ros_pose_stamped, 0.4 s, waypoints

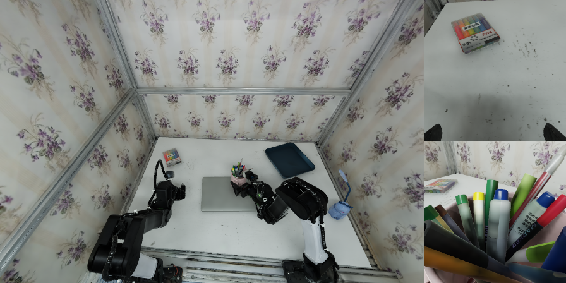R 400 -77 74, 85 51 -14, 51 -86 0, 95. L 376 270 76, 86 0 -51, -4 -100 -7, 95. Camera -91 62 862, 70 0 -71, -3 -100 -3
right_pose: {position: {x: 0.4002, y: -0.0772, z: 0.0737}, orientation: {x: -0.727, y: -0.202, z: -0.633, w: 0.172}}
right_gripper: {position: 0.0946}
left_pose: {position: {x: 0.3758, y: 0.2698, z: 0.0762}, orientation: {x: -0.869, y: 0.031, z: -0.494, w: 0.020}}
left_gripper: {position: 0.0946}

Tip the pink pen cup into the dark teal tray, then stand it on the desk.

right_pose: {position: {x: 0.4051, y: -0.0774, z: 0.0630}, orientation: {x: -0.741, y: -0.201, z: -0.618, w: 0.167}}
